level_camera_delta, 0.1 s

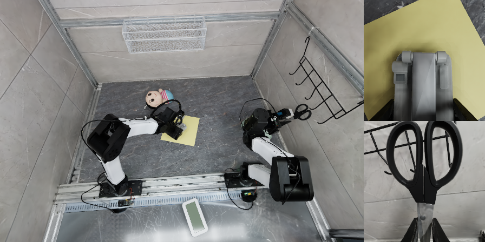R 477 641 418, 99 -1 17, 16 19 -97, 16. L -39 845 478, 33 88 35, 77 -3 -64, 66. Camera 871, 0 84 54, 100 0 0

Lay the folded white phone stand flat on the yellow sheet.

R500500500500500500484 L512479521511497496458
